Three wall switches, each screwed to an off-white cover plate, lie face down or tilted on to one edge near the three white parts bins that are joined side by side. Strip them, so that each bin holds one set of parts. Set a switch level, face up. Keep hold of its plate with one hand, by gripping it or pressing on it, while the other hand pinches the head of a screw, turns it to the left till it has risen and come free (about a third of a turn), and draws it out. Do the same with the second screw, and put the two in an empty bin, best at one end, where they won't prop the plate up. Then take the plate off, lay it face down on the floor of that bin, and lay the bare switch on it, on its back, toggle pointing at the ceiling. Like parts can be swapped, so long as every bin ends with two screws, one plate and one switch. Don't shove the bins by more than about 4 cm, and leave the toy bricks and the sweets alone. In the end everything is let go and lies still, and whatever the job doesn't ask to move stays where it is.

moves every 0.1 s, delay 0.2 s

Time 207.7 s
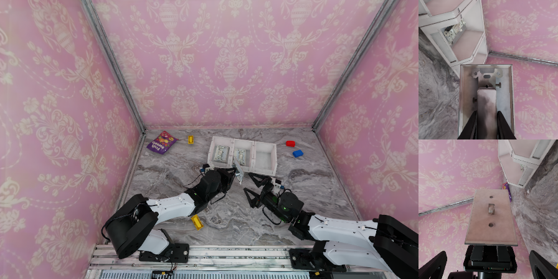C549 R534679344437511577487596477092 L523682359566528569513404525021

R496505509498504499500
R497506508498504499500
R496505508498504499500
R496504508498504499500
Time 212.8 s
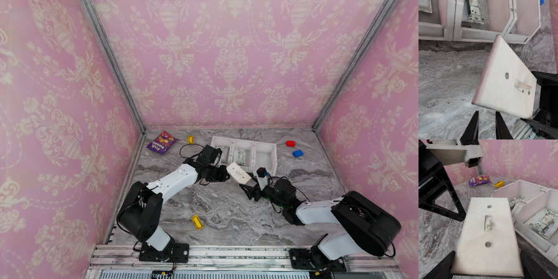C549 R535696354425525561565511575071 L516695358558579520580449468017

R493521490505465495490 L489513499503521523500
R494523489504465494490 L490513499503520523500
R495528484501464493490 L490512500504520523500
R497533481499463492490 L490511502504520523500
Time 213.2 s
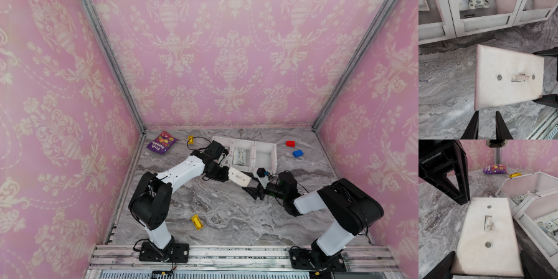C549 R537704357415529544546503588071 L515700359544589511580466451017

R498537477496465493490 L489510503504520523500
R501538479495471494490 L487512501503520524500
R504537480494480496490 L486514497502520524500
R502534479493485499490 L487514495501519524500
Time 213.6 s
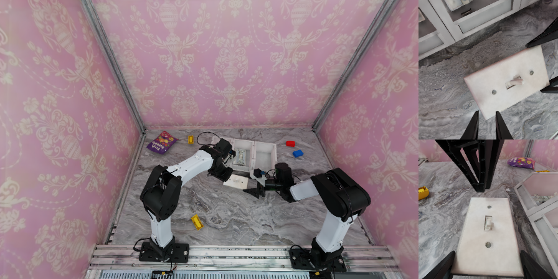C549 R536712357409536519519496598071 L515704362528595510573485434017

R501525481493490500490 L494514489499517520500
R500515486493493502490 L499514484498515517500
R500506490494495502490 L498510484497510512500
R501505492494497502490 L499507485497507509500
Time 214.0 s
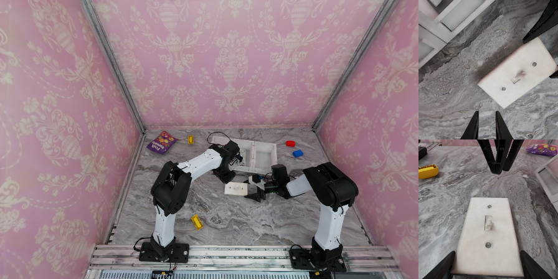C549 R537720353408539510509496600071 L516709360514599508560498420017

R501505491493497501490 L499505487497504507500
R501505491493497501490 L501505488497503506500
R501505491492497501490 L501505488497503506500
R501505491492498501490 L501504488497502505500
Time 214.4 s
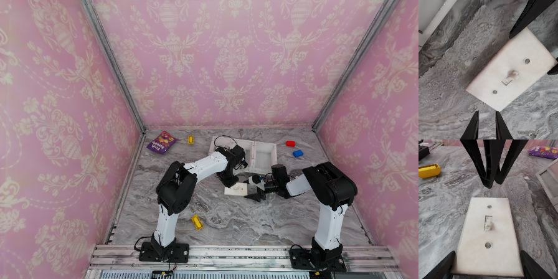C549 R537720354408538510508495600071 L518711357510599506555500416017

R501505492492498501490 L498502491497501505500
R501505493493499501490 L497502492497501505500
R500504495495499500490 L497503491497501505500
R500503496497500499490 L498504490497501505500
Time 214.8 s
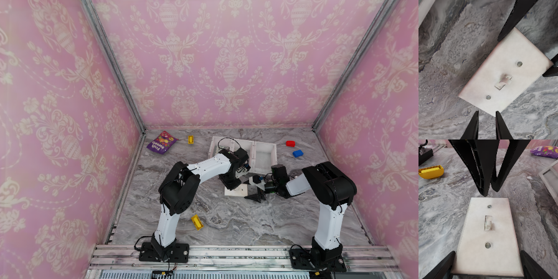C549 R537721352407537506506498600071 L520713355509599505552500415017

R501503498 L498503490497501505500
R501503499 L496502492497500505500
R501503499 L495500494497500504500
R501503500 L494499496498499504500
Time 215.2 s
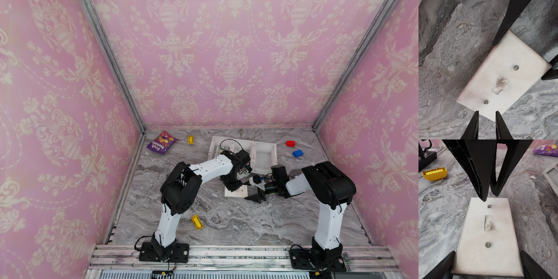C549 R537721351407537504505500600071 L522714353508600504550500413017

R501502500 L494499495498499504500
R501503500 L494499495498499504500
R501502500 L494499495498499504500
R501502500 L494499496498499504500
R501502500 L495500497498499503500
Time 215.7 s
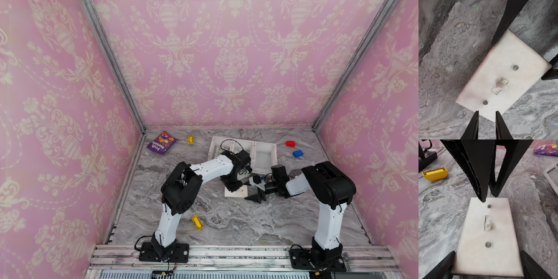C549 R537721351407537504505501600071 L521714353507600504550500413017

L497501498
L498501498
hold
hold
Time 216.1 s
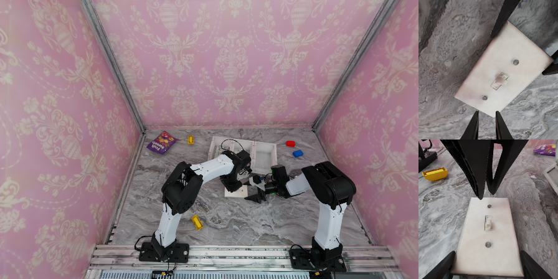C549 R537721351407537504505501600071 L520714352504600502550500413017

hold
hold
L501502502
L502504503
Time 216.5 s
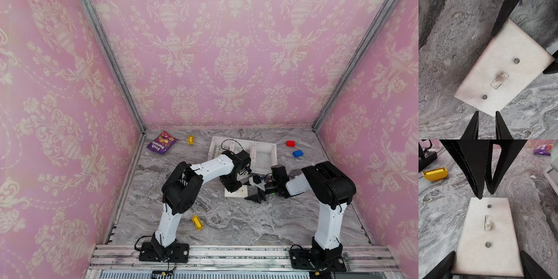C549 R537721351407537504505501600070 L520714352504600502551500414017

L503506504500500500500
L503508506499499501500
L503506506
L502505504
L500505501
L500507501499500501500
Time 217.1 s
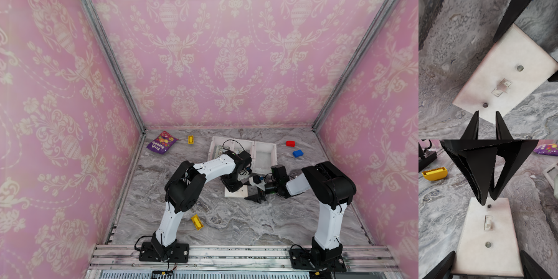C549 R537721351407537505505501600070 L521716353502600501551499414017

L499509502
L499511502498500502500
L500508502
L501505502
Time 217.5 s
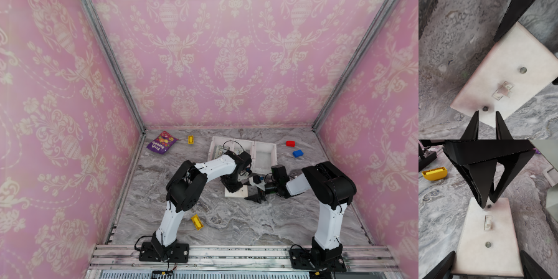C549 R537721351407537505505501600070 L521718353501600499551499414017

L500503502
L500503502
L500503502
L500503502
L500503502
L500502501
L501502501
L501502501
L500502501
L500502500
L500502500
L499502500
L499502500
L499502500
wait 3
R500499500 L500502501
R500498501 L500502503
R501498501 L500501503500500500483
R500498501 L500501502500500500483
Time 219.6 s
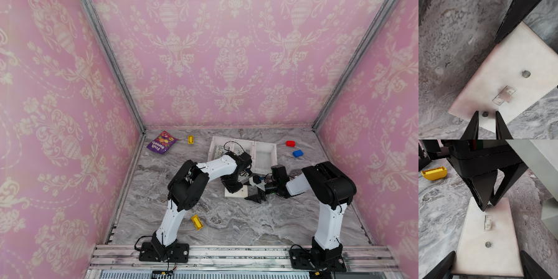C549 R537721351407537505505501600070 L521720353500600499551499414017

R500498501 L499502502500500501495
R500498501 L499502501
R500498501 L499502501
R500498501 L500502501500479500496
